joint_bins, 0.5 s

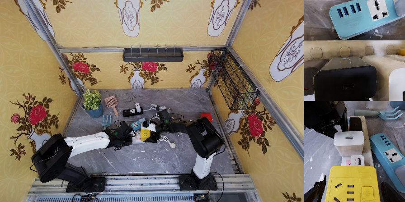R joints 29 103 50 -5 -47 -48, 269 -19 72, -3 82 -58, 100 3 -2, 88. L joints -45 87 42 -23 -8 -47, 240 98 45, 37 -16 -92, 3 -98 19, 0. Camera -134 -62 882, 65 0 -76, -1 -100 -1

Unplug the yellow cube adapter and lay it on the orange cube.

128 126 128 127 128 128 50 128 128 128 128 128 128 0
